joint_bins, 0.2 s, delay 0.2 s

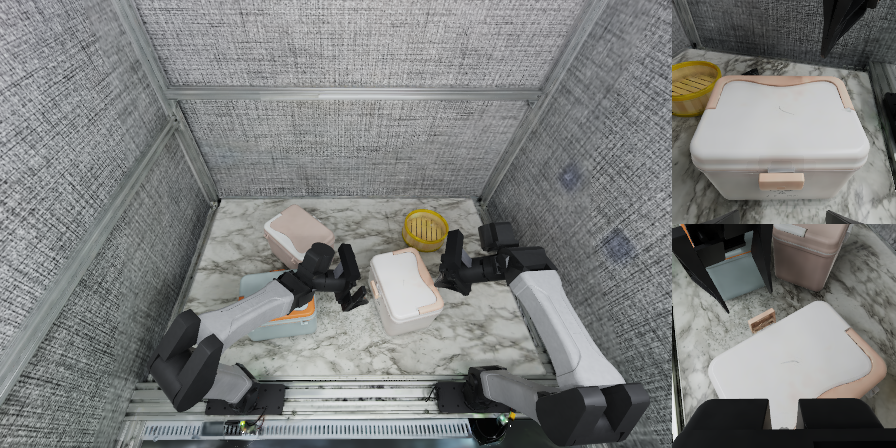R joints 3 68 68 -67 -40 -59, 230 -210 213, 26 66 -70, 94 -34 3, 0. L joints -40 82 50 0 34 19, 245 -7 156, 19 -88 -44, -98 -21 1, 74. Camera -121 66 900, 63 -1 -77, -1 -100 0

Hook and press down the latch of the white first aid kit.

128 127 127 129 128 129 0 128 128 128 128 128 128 254
